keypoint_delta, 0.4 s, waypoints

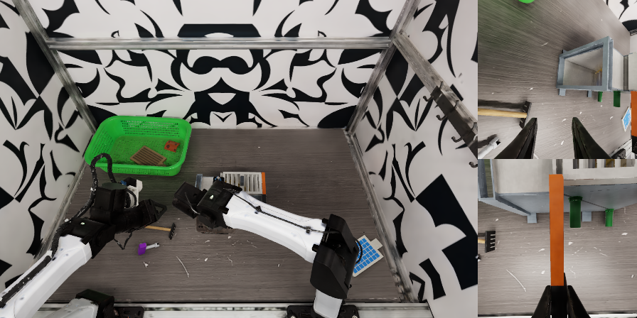R -53 719 329, -1 95 33, 100 2 -3, 13. L -236 748 380, 47 69 55, 79 -61 8, 34. Camera 884, 1 79 62, 100 -1 0

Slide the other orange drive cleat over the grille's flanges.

R495508507519501499493500499 L500500500504497500497503499
